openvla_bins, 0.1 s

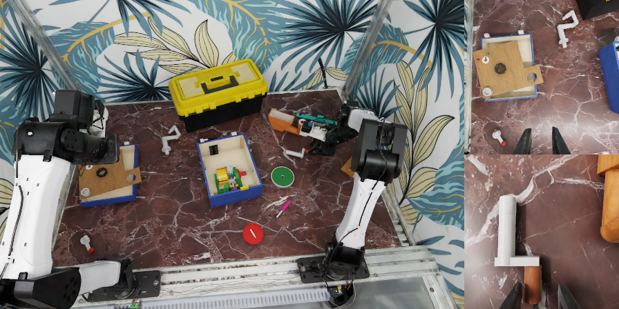R 305 -21 1036, -47 34 81, 31 -80 52, 36. L -314 -4 700, -4 9 100, 100 -7 4, 22. Camera 882, -1 -55 -84

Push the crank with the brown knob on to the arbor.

128 128 128 128 128 128 98 128 128 128 128 128 128 57
